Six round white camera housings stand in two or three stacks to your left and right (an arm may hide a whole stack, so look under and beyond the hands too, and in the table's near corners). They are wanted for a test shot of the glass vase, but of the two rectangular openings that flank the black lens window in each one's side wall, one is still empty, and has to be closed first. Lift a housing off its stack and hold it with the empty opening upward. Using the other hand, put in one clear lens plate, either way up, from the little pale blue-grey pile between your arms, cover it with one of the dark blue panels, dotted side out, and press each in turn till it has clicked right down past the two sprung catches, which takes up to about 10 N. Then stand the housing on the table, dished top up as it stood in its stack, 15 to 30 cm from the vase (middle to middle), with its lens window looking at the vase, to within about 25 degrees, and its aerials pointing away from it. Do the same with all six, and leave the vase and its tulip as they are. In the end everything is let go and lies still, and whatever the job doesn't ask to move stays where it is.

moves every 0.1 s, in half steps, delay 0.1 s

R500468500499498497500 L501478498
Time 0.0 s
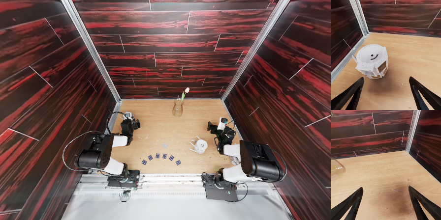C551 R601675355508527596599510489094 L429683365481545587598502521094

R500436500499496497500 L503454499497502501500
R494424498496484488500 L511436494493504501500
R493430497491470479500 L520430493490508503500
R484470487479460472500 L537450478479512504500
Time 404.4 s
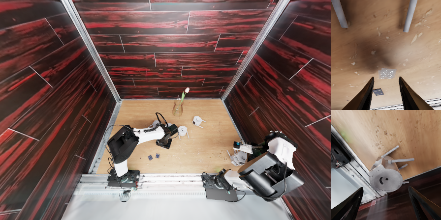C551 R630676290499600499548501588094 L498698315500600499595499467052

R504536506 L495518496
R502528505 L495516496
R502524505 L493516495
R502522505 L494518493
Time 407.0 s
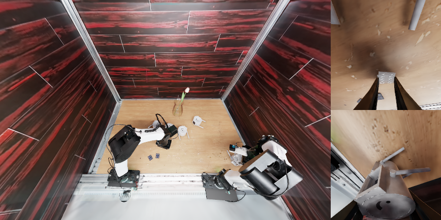C551 R629686290499600500547500588072 L498700315500600499595500468032

R502500501500500500460 L500498500500500500493
R502500501500500500460 L500498500500500500493
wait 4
R501466503503502497490 L500476500502498501490
R500430506508504497490 L501452503504496500490
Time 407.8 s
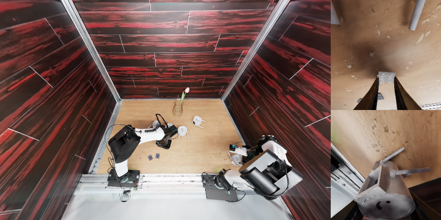C551 R629686290499600500547500588072 L498700314500600499595500468032

R491398533522510494490 L503426508509494499490
R480378559536516491490 L509406515513492495490
R462396571541518495490 L508402516516490493490
R451422573538518503490 L502410516515490495490
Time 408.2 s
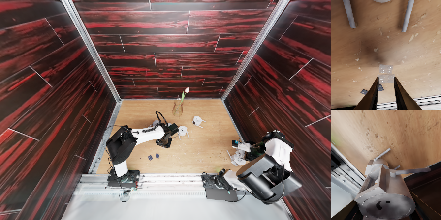C551 R629671298505599514549486586072 L499691316501600502595500470032

R451442573536520508490 L497420514513488499490
R451450577535520510490 L497422514513488499490
R456448581540520508490 L500420515513488499490
R457446588543520507490 L501418518514488497490
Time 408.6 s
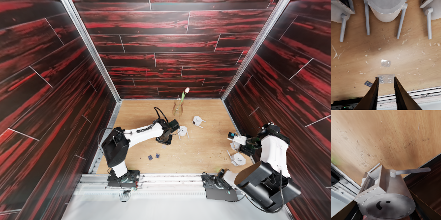C551 R620667308499597525554479582072 L499681318500600507596502474032

R458448591546520508490 L501418520515488495490
R454452591545518512490 L497420518515488495490
R453458589543516516490 L497418518515488495490
R448464585542514519490 L498416521515488495490
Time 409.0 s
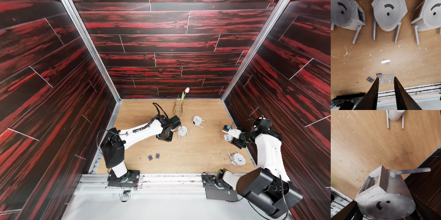C551 R611663320495591541558470575072 L500672321501599512598502478032

R444466583543514522490 L498416521515488495490
R443462582543512522490 L496420520514488497490
R439458581544510524490 L494422521514488497490
R438456583543508526490 L495424524514488497490
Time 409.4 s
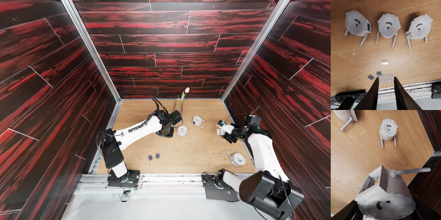C551 R601663330487585551564468570072 L501660324503598518598500482032

R440458579542506528490 L495432524513488499490
R434456577540504529490 L496436526513488501490
R430456575541502532490 L494442530512488503490
R432454572539500531490 L494450530510488502490
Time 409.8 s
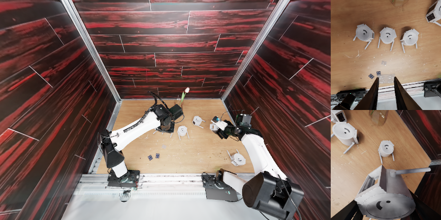C551 R590663338476576560568469566072 L503649327505597525599499486032

R429456568536498534490 L491458533510486502490
R426456569535496536490 L489464537510486502490
R429458564533496535490 L491472537511488500490
R425458558531494536490 L491482537508490501490
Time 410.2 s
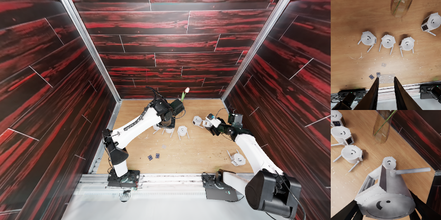C551 R578663345463566565570474566072 L503643331504596529599499490032

R421454556530492538490 L492490536508490501490
R425452551531490536490 L495492533509492499490
R420452547528488537490 L496502531508494501490
R417450544527486539490 L497508529507494499490
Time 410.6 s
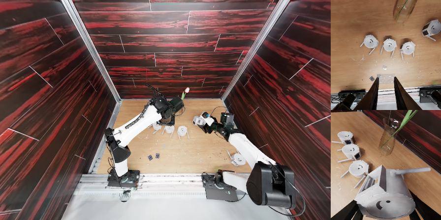C551 R566664350450557565570483569072 L502643334502595530600500492032

R423448540526486537490 L498512527506494500490
R419448534525484538490 L499512523504496500490
R416448531523482540490 L501506520504496500490
R422448527522482537490 L501504518
